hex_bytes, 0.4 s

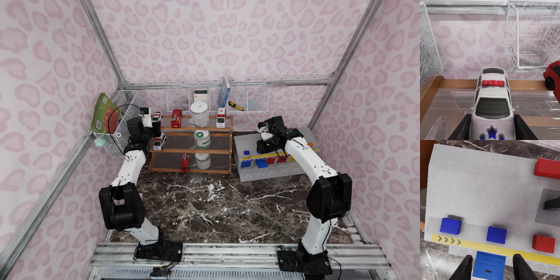R 234 706 571, -16 85 49, 95 1 30, 39. L -311 587 661, 7 26 96, 100 -2 -6, 39. Camera 898, -4 74 67, 100 5 0

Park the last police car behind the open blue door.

6D774B6E39818F06BF00072E84A5E77BD7A281EFFF
